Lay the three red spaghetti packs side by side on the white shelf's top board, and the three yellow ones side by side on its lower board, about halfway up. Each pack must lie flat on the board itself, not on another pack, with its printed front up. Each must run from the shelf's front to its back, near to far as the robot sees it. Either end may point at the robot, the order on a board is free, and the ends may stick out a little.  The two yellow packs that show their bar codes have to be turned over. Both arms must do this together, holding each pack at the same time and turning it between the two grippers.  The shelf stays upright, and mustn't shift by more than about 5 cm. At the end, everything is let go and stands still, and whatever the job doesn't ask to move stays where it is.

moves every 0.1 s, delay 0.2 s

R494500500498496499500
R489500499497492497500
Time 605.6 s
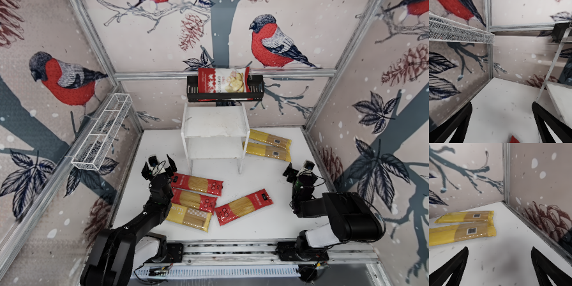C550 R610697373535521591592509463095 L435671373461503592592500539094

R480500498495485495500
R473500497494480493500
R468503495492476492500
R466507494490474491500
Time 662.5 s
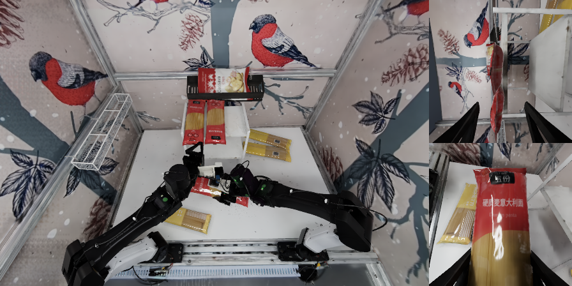C550 R503688339428565525517481597076 L486642361531500595497600500071

R518495505496490494490 L497515474503522501500
R518489504495489495490 L504520476501526502500
R519489504494488494490 L510527480499529504500
R521491502492488493490 L516531481498532504500
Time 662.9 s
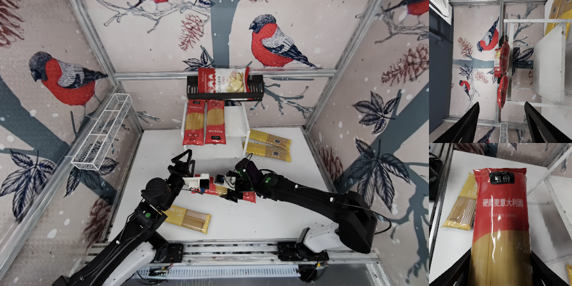C550 R510684342432571518509483598076 L478643352545491589501600509071

R521495499490487493490 L519529481498534503500
R520499496488486492490 L519526480499536502500
R519504495486486492490 L518520480500537501500
R517509495485486491490 L518519480500537501500
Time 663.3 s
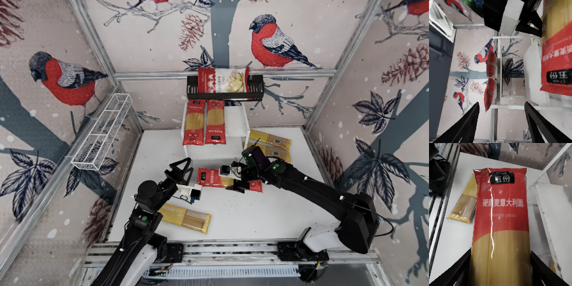C550 R516674346433573513501483599076 L479654350565497576498600506071

R515512493483487491490 L516521479500537501500
R514512491483487491490 L514520478500535501500
R510515489484490493490 L511513480501528500500
R507515488484491495490 L510510481501524500500
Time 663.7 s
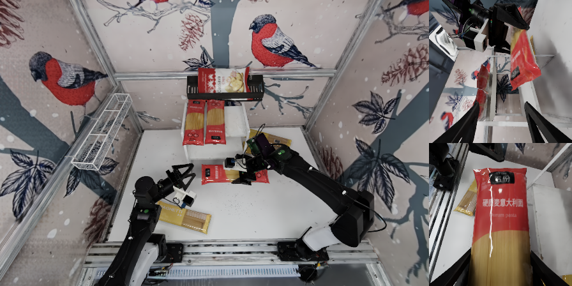C550 R520668349436577505492486599076 L482662347584500554498600504071

R505517487483492495490 L508510484501521500500
R503516489483492496490 L505513488499518500500
R503516491484493496490 L504513490498515500500
R503518491484495497490 L503513493497511500500
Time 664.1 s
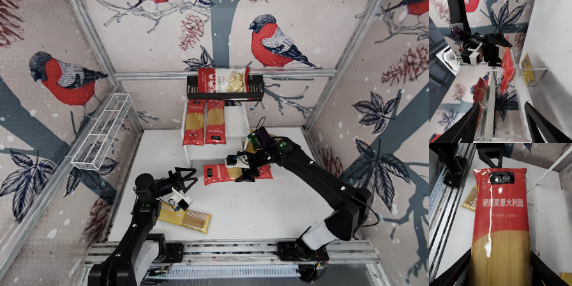C550 R521666349438579500486489598076 L485664343593499537498600508071

R502519490484495497490 L502512493497510500500
R501518490484495497490 L502511494497509500500
R500517491484495497490 L502514496495510500500
R500517491484496498490 L502514496494508500500
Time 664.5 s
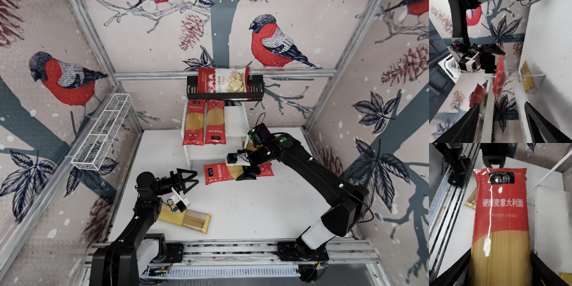C550 R522664348439579497483491598076 L486666342596499528498600509071

R501520491485497498490 L501511497495506500500
R501522490485497498490 L500508497495504500500
R500523491485497498490 L500508498495503500500
R500522491485498498490 L499508500494502500500
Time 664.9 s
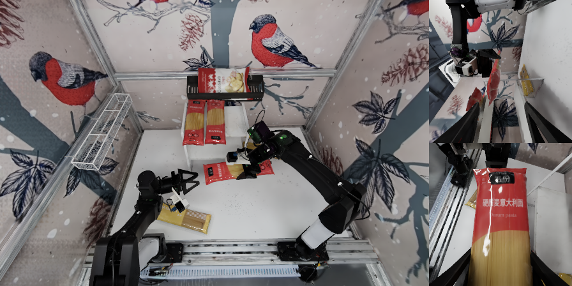C550 R522663348440580496482491598076 L486667341597499524498600509071

R499522492485498498490 L499508500494501499500
R499520493487498498490 L499508501494501499500
R499513494491498499490 L499507501495501499500
R500505494495499501490 L500503500496500500500
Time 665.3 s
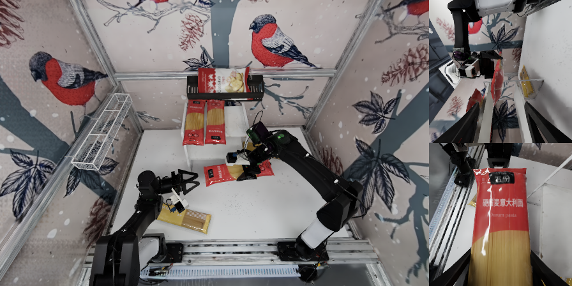C550 R522667348441580489481500598076 L486668341597500523499600507071

R500499494497499501490
R501499496
R501500497
hold
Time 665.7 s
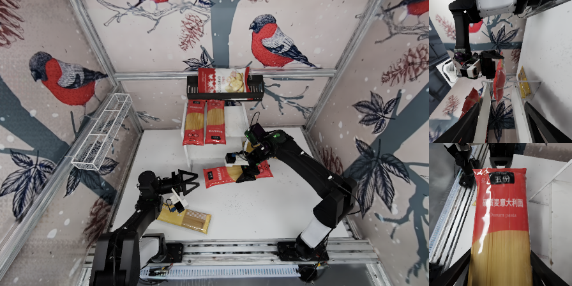C550 R522668347441579484480504598076 L486669341597500522499600503071

hold
hold
hold
L500498501
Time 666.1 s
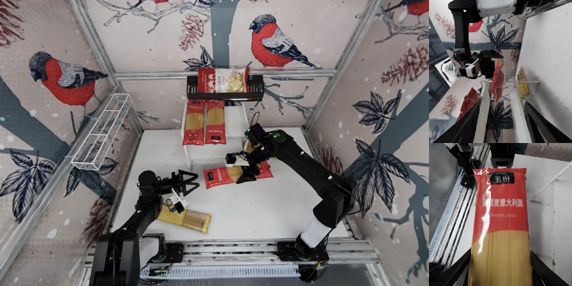C550 R522668346441579484479505598076 L486670341597501522499600502071

L500498501
L500498501
L510497503
L520497505501500502500
L530498508
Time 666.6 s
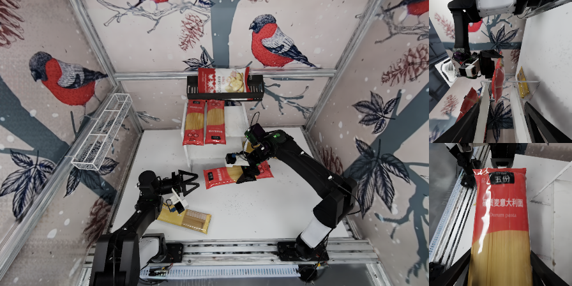C550 R522668346441579484479505598076 L488670341597501522499600503071

L533500511500498503500
L533504513499496503500
L531505514498496503500
L526504514499495503500
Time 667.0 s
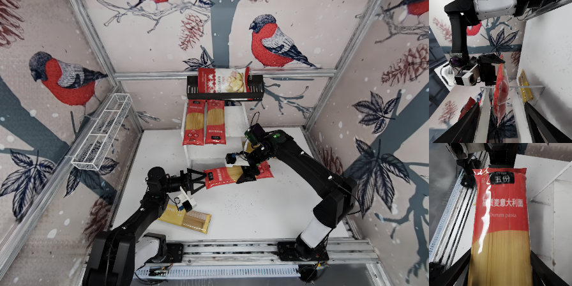C550 R522668346441579484479505598076 L498669341598502519497600504071

L522503514500495502500
L513501511501496501500
L507501508501497501500
L502498505502498500460
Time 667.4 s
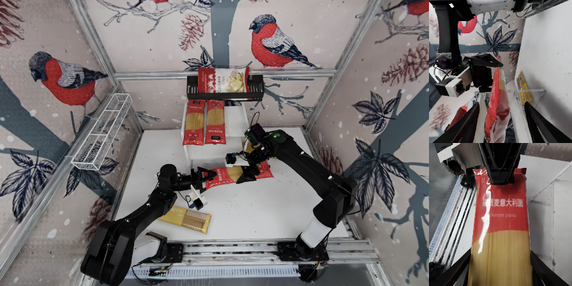C550 R522668346441579484479505598076 L505671344597506522493600502071

L502497503502499499460
L502497501502500499460
L501501501500500500467
L501502500499500500472
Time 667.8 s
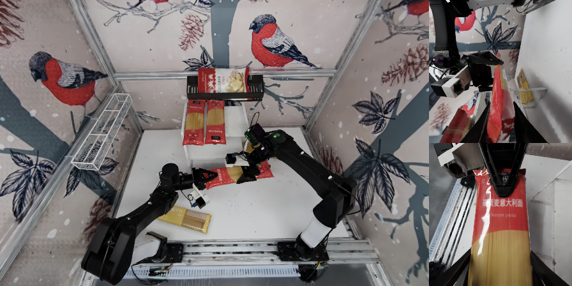C550 R522669346442580484480505598076 L506670345597505523494600504029

L501502500500500500474
L501501500500500500474
L501501500500500500474
L500501500
